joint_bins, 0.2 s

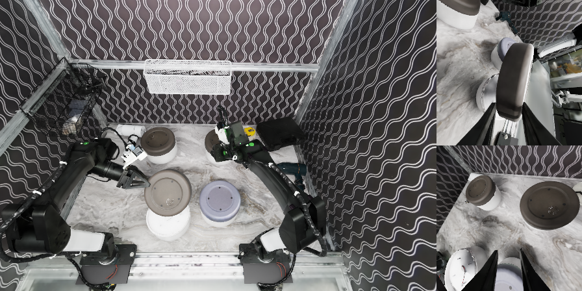R joints 25 81 74 -42 -11 11, 335 -113 228, 50 44 -74, 39 -88 -26, 34. L joints -3 79 67 -84 59 49, 199 150 225, -10 -85 -52, -70 -31 65, 39. Camera -153 -94 885, 62 -3 -78, -1 -100 3

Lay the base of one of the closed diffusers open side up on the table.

111 166 182 103 121 141 93 120 122 133 174 123 157 68
